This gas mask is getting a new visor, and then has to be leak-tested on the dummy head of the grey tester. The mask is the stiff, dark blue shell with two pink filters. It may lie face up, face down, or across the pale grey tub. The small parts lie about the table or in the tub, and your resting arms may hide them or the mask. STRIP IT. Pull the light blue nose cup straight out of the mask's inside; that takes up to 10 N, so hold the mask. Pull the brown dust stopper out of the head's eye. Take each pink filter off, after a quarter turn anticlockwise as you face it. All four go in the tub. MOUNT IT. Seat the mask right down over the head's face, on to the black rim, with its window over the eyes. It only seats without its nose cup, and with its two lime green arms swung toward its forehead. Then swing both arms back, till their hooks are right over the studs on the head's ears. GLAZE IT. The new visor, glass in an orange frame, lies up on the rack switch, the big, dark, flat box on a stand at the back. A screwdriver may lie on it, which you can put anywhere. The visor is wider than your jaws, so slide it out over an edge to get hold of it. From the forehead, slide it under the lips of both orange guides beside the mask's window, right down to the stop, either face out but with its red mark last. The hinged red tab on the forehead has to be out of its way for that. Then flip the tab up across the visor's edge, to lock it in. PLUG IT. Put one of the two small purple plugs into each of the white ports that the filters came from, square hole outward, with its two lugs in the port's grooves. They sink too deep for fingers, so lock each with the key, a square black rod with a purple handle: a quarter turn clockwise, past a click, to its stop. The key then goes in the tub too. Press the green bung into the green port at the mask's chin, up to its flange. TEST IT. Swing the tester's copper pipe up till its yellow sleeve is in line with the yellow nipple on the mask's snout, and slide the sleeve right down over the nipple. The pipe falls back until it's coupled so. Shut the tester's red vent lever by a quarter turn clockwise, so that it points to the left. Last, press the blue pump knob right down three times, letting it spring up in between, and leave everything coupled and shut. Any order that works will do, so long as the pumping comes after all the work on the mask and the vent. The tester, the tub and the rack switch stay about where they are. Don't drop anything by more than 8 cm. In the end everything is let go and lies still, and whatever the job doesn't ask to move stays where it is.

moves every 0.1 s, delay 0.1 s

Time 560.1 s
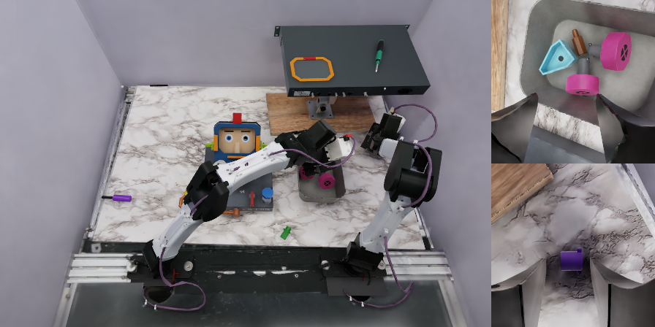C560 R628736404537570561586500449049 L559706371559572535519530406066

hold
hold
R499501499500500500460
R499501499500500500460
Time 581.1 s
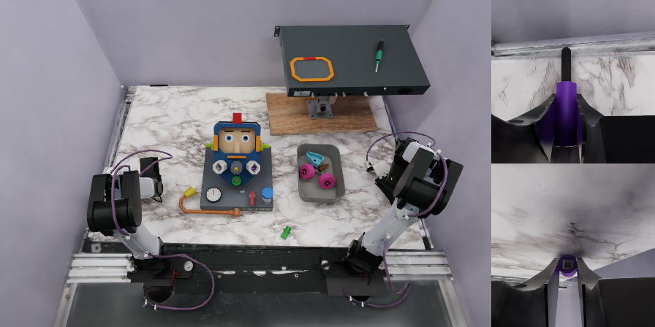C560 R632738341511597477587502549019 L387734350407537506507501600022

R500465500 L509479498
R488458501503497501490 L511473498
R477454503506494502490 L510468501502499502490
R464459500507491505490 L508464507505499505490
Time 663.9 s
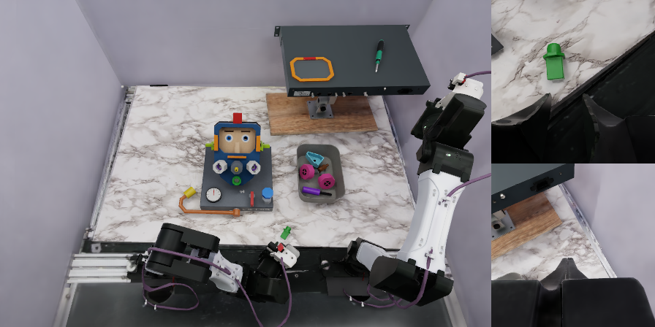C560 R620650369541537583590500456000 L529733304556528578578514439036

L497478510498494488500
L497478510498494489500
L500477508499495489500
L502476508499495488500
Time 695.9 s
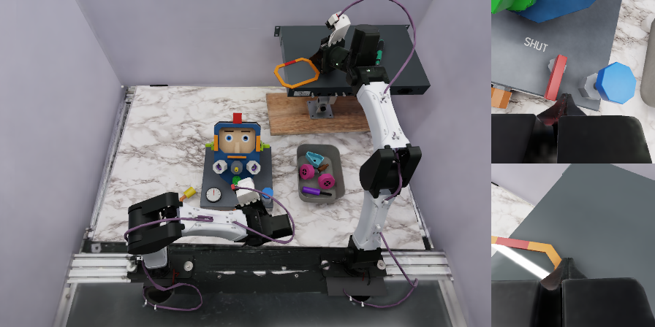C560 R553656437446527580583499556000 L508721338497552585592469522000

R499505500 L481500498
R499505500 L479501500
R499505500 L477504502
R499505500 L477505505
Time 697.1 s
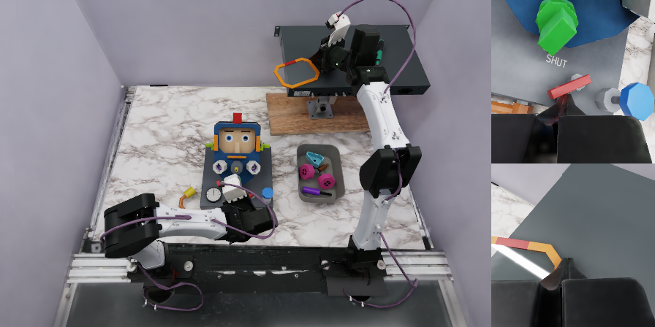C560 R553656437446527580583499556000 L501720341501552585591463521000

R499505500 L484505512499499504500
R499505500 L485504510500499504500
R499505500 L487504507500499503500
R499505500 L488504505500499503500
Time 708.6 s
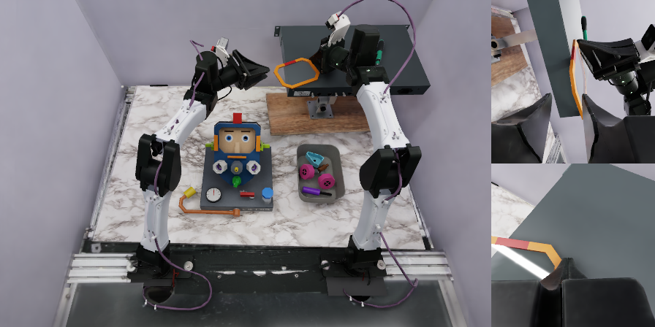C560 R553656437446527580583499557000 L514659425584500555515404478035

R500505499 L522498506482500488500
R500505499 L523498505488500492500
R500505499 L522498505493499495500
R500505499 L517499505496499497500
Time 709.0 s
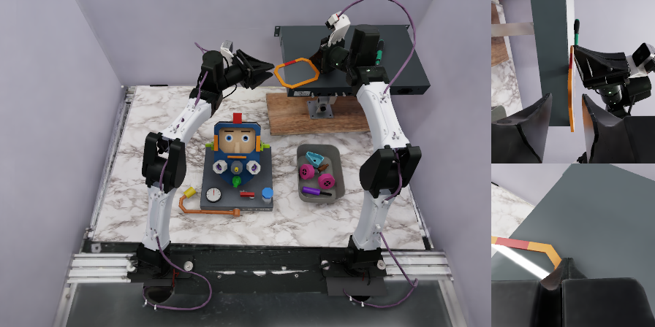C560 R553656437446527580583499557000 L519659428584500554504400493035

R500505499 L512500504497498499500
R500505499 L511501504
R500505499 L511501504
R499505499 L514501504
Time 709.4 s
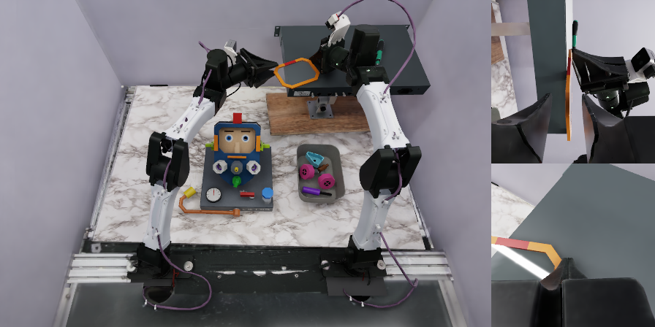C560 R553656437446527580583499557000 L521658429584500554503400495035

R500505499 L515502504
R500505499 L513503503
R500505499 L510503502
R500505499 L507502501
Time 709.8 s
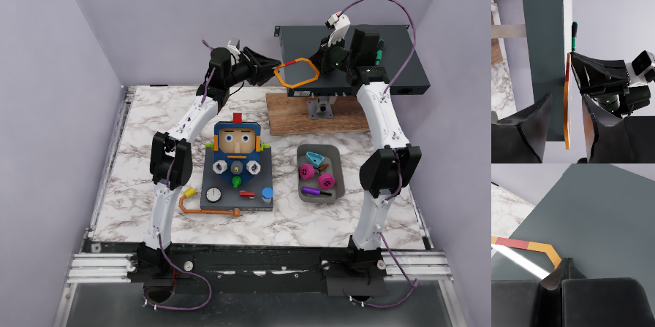C560 R553656437446527580583499557000 L524658430584500554503400495035

R500505499 L506501500
R500505499 L506500500
R500505499 L506500500
R500505499 L505500500
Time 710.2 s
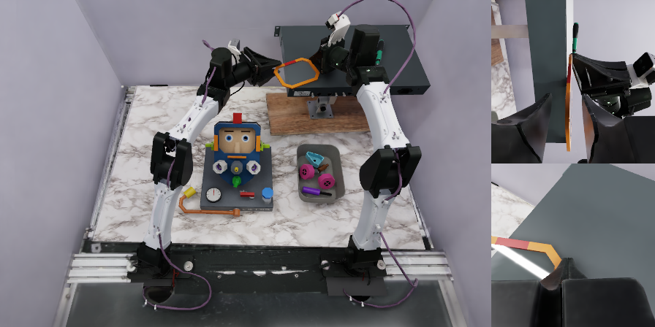C560 R553656437446527580583499557000 L524659430584501554503400496035

R500505499 L504501499
R500505499 L502501500
R500505499
R500505499
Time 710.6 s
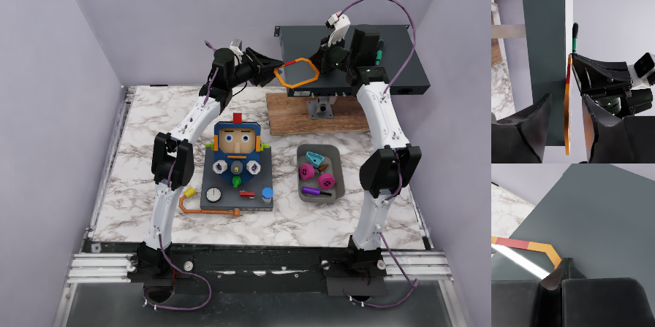C560 R553656437446527580583499557000 L525658430584501555503400496035

R500505499
R500505499
R500505499
R500505499 L499501500500500500465
R500505499 L499501500500500500465
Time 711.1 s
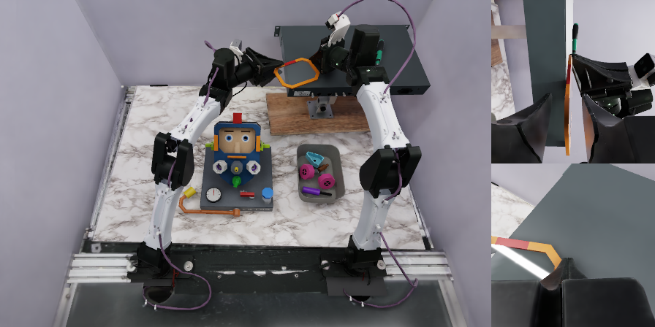C560 R553656437446527580583499557000 L525659430584501555503400496029

R500505499 L499501500500500500477
R500505499 L499503500
R500505499 L499503500
R500505499 L499502500
R500505499 L499502500
R499505499 L499502500
R500505499 L499502500
R500505499 L499502500
R500505499 L500502500
R500505499 L499502500
R499505499 L500502500
R500505499 L500502500
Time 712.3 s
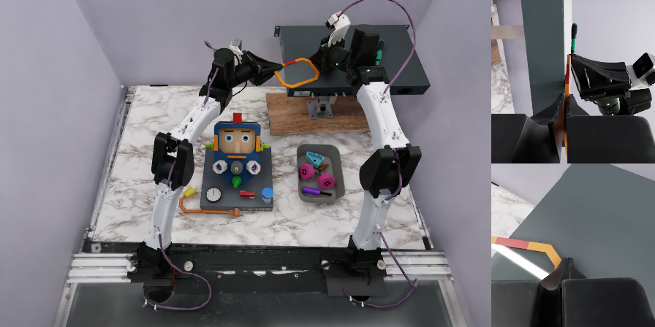C560 R553656437446527580583499557000 L525658430584500555503400496005

R500505499
R500505499 L500502500
R500505499
R500505499
R500505499
R504501498 L498500499
R508497497 L496499498
R509485494 L489494495
R510473492 L483489492
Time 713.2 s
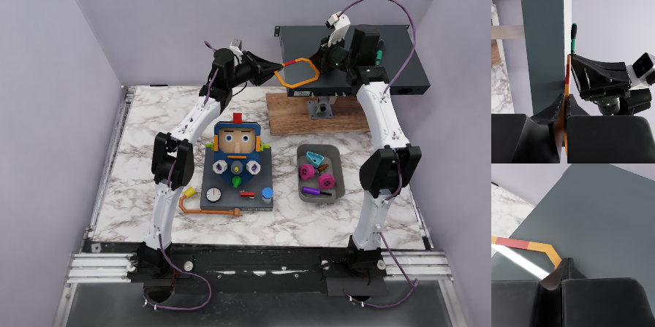C560 R553656437446527579582500557000 L525658430583500555502400496005

R511466479 L479483488
R512458467 L477478486
R512458467504501500500 L480479489
R513456457506501500500 L477474484507504499496
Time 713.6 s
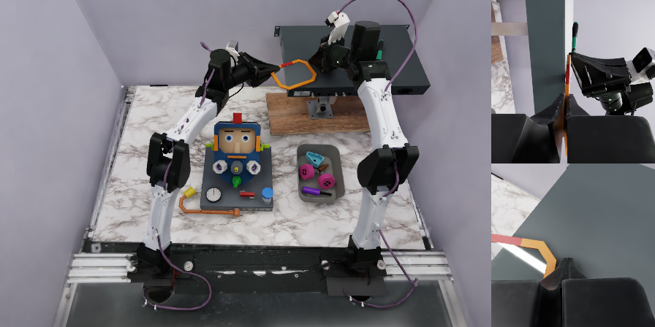C560 R552656435444533576582504558000 L522658428583502556504400498005

R513453451508502500500 L474469478513508497496
R514451453510502500500 L474467476515509496496
R506449452513498497500 L474464474518510496496
R500446456517495494500 L476462472521510496496
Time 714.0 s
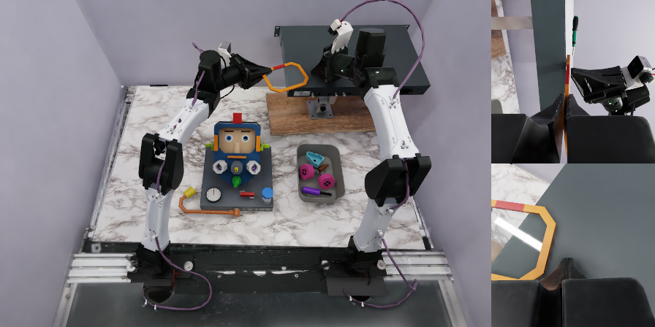C560 R553657423444539573581508558000 L515658425585501553504400496005

R494444453520491492500 L477460468524511497496
R495443461520492493500 L483459471522510497496
R494444460522491492500 L482460470524510498496
R495446460523490491500 L481461469525510498496
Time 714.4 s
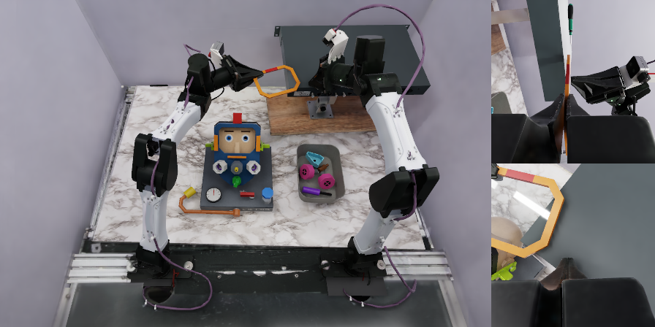C560 R549657411440544567576506564000 L509657422588496547502401487005

R493448454525489490500 L478462466526511498496
R496444463525491493500 L481462470524509498496
R496445464526491493500 L480464471524509498496
R497447466527491494500 L480466469525509499496
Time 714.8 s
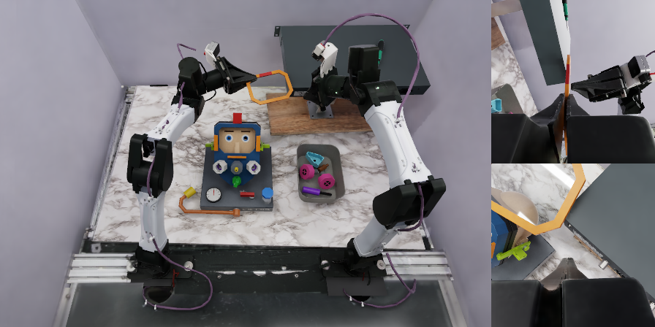C560 R543658399436549560568500573000 L504657417592492539501403476005

R493455460526489492500 L478468466527509499496
R496453469525492495500 L481467470524507499496
R497452470527492495500 L480466469526507499496
R499457472527493495500 L480467468527508500496
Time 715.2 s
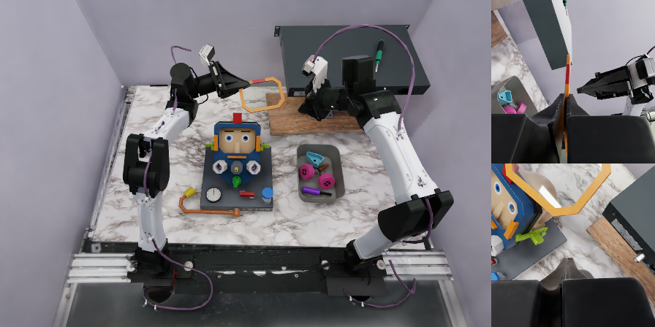C560 R538660387433552552558494581000 L499659413594489532500406467005

R496464467526491493500 L478470465528508501496
R499459477526494496500 L482470470525507501496
R498460478527494496500 L481475471525506501496
R500465479526495497500 L481478470525507502496
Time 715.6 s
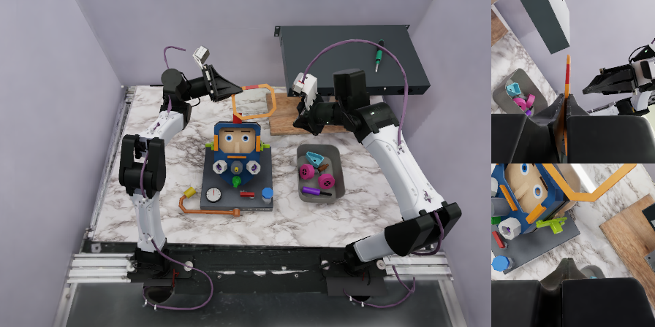C560 R534663376431556545547488587000 L494660408596487524500411455005

R497472474526493496500 L479485468526507503496
R498465483526495498500 L483482473522506502496
R498466485526495499500 L484484476522505502496
R498468487526495500500 L485487477521504503496
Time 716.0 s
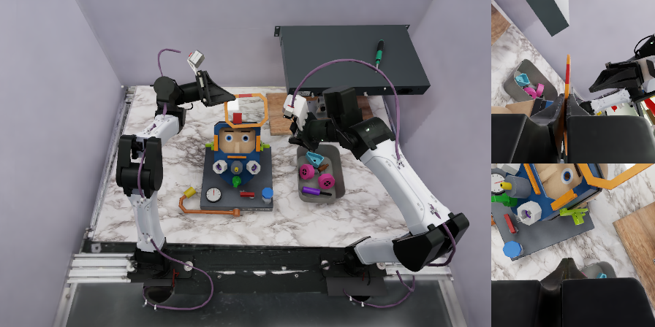C560 R530669365431560540537482591000 L488663403598487517499417444005

R495476481525494499500 L484494477520504503496
R496469489525496502500 L487492481516503502496
R496468493526496503500 L491488487515502501496
R495470495526496504500 L495487493512501500496
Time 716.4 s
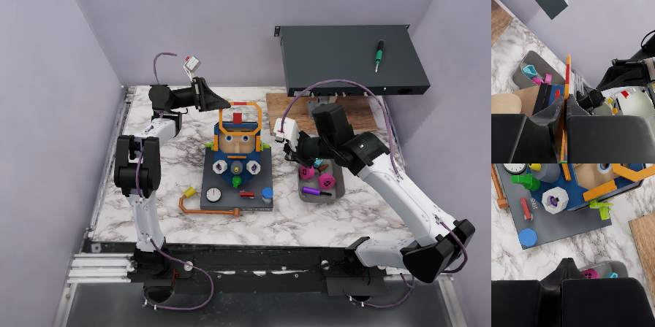C560 R527676355432566533525479594000 L485667399599489512499424435005

R492477490526495503500 L498491496509501499496
R491470497525496505500 L498492498506500499496
R490469500525497507500 L499492499505500499496
R489470502525497508500 L499493500
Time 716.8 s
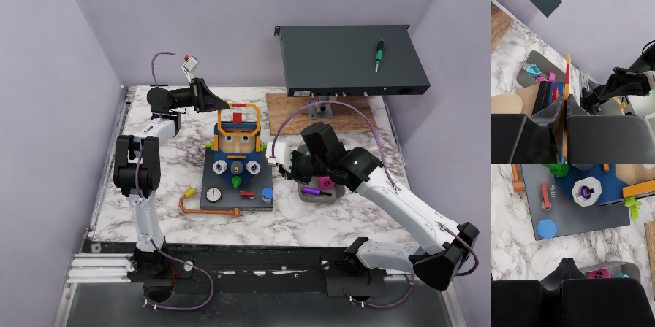C560 R525683345435571528514475596000 L484666398599489509499429430005

R487479496524496507500 L499493501
R487472500523497509500 L499492501
R486471504523498510500 L499492501
R484473506523498511500 L499493501
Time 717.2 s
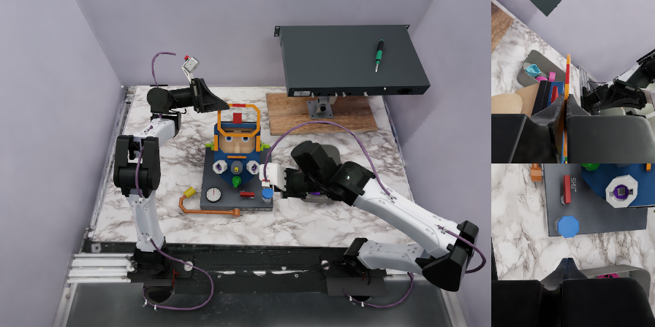C560 R524691337438575524503472596000 L484666397599489509499430429005

R482479502523497511500 L499493502
R482475504521498513500 L499494502
R482470509520499515500 L499495503
R481465514520501517500 L499496503
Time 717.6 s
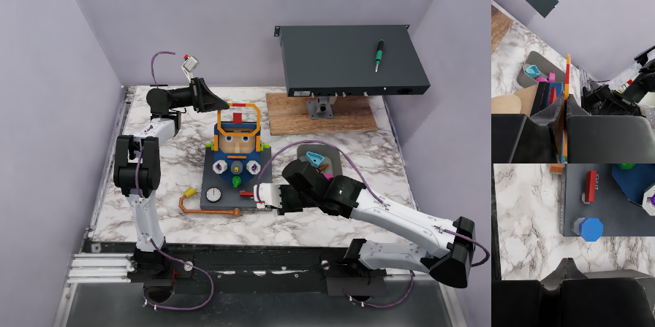C560 R522700330442579522493468595000 L484665397599488508498431428005

R480465514519501517500 L499498503
R480465513518500517500 L499499502
R480463515516501517500
R480461517516502518500
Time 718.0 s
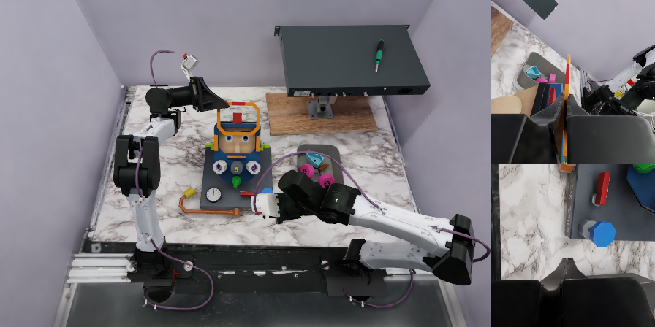C560 R522704327443579522488466593000 L484664398599488509498431428005

R480460517515502518500
R480462516515502518500
R480462516514502518500
R480463516514502518500
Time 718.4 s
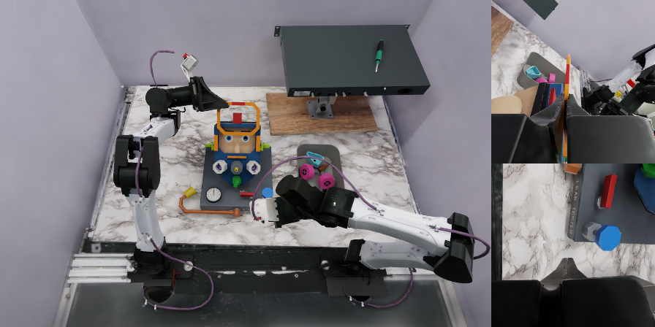C560 R521706325444580522486464592000 L484664398599488509498431428005

R480461518513503519500
R480459519513503520500
R480457520513504520500
R481456521513504520500
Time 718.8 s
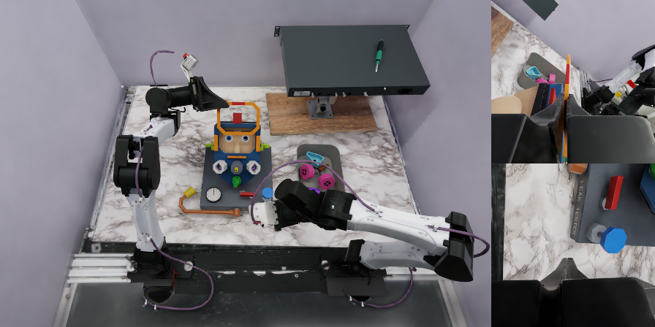C560 R521707324444580522484463592000 L484664398599488509498431428005

R481455520512504520500
R481456520512504520500
R482458519511503519500
R482463516510502516500
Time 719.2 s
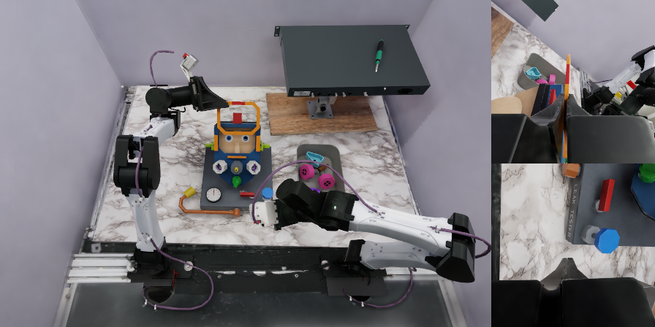C560 R520704326441577526487460590000 L484664398599488509498431428005

R484472513507502512500
R487480511505501509500
R489484508504501507500
R492490505502500505500
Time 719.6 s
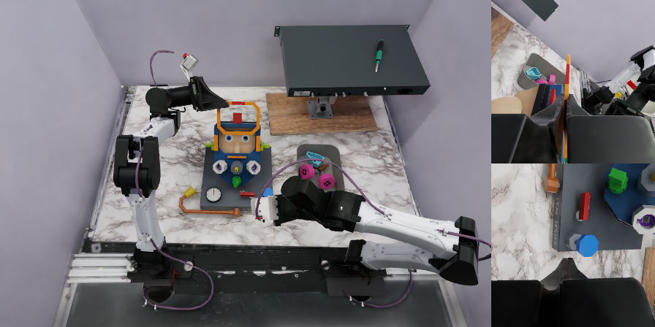C560 R517698328435569531493453588000 L484664398599488509498431428005

R495494502
R498498500
hold
R501503498
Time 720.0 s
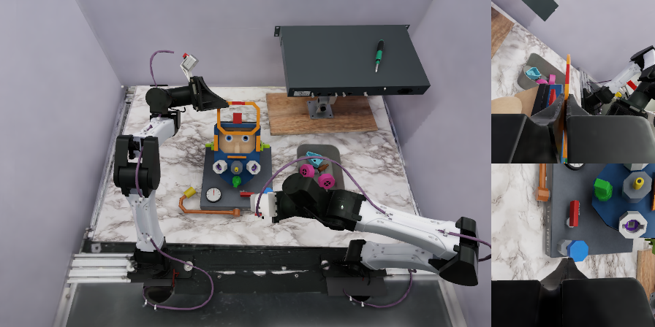C560 R515696330432566533495451587000 L484664398599488509498431428005

R501503498
R501503498
R501503498
R501503498
R501503498
R501503498
R501503498
R501503499 L499504502
R501503499 L497506503
R501502499 L497507504
R501502499 L497508503500501500496
R502502499 L498507501
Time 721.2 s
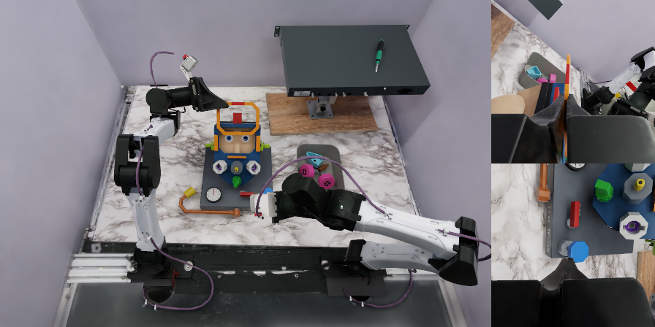C560 R515696330432566532495451587000 L483666399599488510499429429005

R502501499 L499503499
R501501499 L499502497503501501496
L499504496504501501496
L500504497504501501496
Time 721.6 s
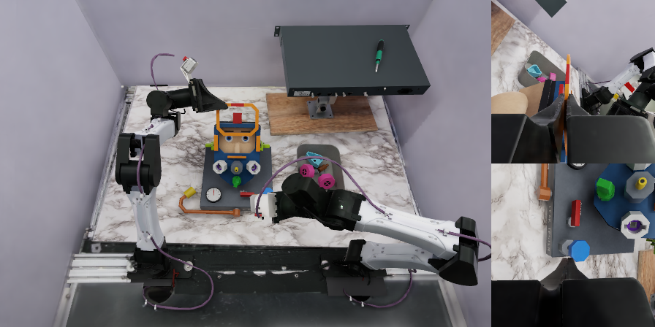C560 R515696329432566532494452587000 L483668399599488510498428431005

L500504497503501501496
L500504497503501501496
L500504497
L500504497
L500504497
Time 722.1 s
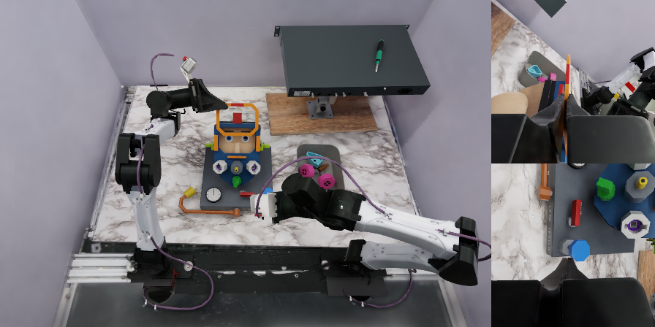C560 R516696329433566532494452587000 L483668399599488510498429430005

L500504497
L500505498
L500505498
L500505499
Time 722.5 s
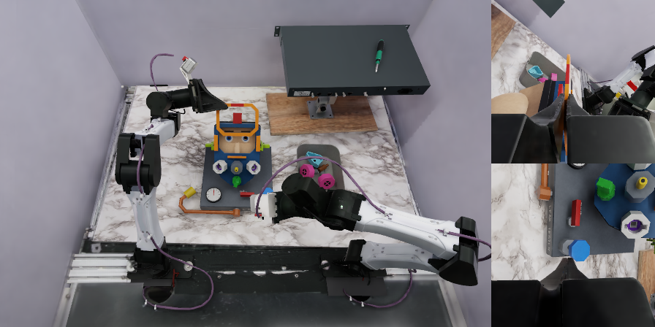C560 R516696329433566532494452587000 L483667399599487510498430428005

L500504499
L500504499
L500504499
L500504499
L500503499
L500503500
L500503500
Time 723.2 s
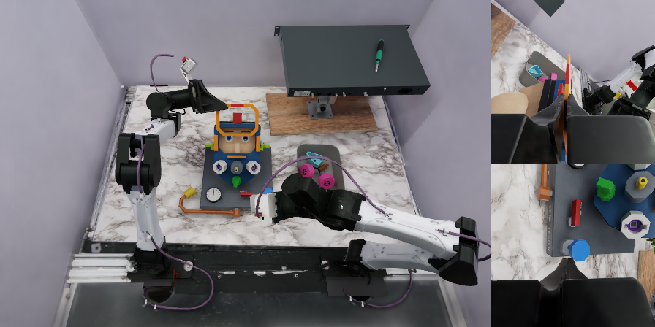C560 R516696329433566532494452587000 L483668399599487509498430429005

L500502500
hold
hold
hold
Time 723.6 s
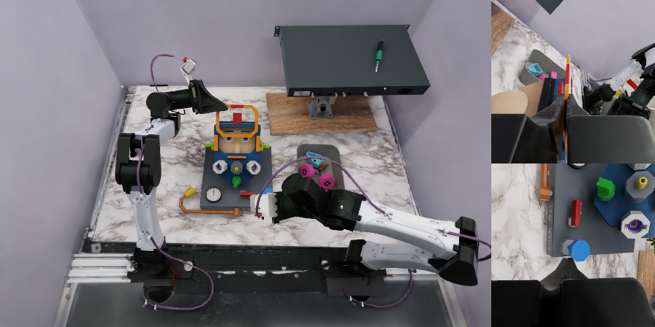C560 R516696329433566532494452587000 L483668398599488509498430429005

hold
L500503500
L500504498
L500506497
L500507495
L500508495500500500496
L500508495
L500508495499499500496
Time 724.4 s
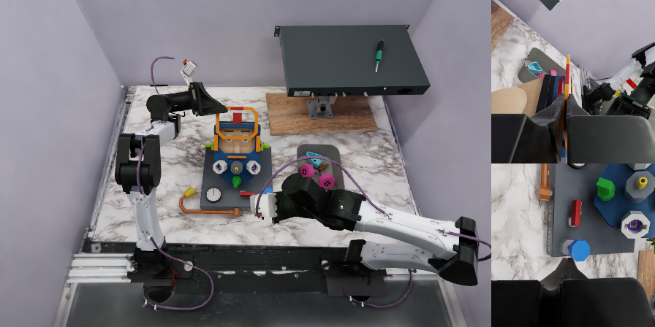C560 R516696329433566532494452587000 L483670397599488509498430429005

L500509494
L500510494
L500508495499500501496
L500509494
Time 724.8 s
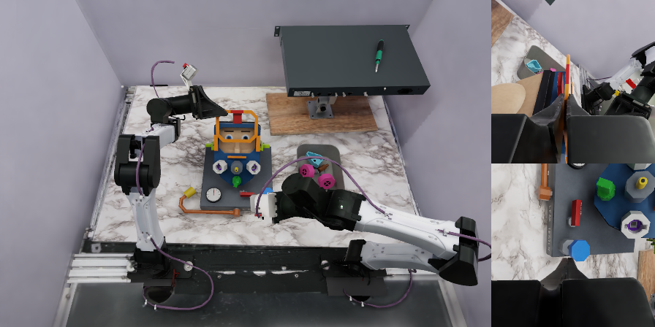C560 R516696329433566532494452587000 L483671395599488509498429430005

L500511493
L500511492
L500511491
L500512491
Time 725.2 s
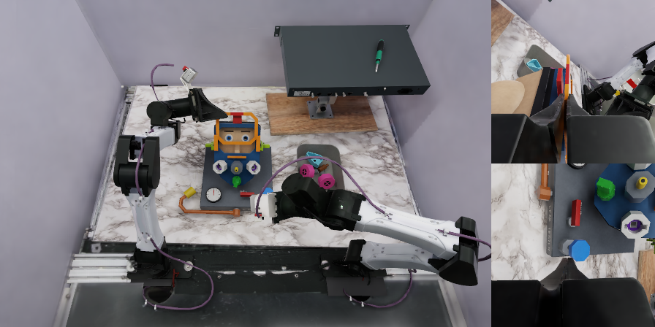C560 R516696329433566532494452587000 L483673394599487510498429429005

L500512490
L500510493
L501508495
L501506496
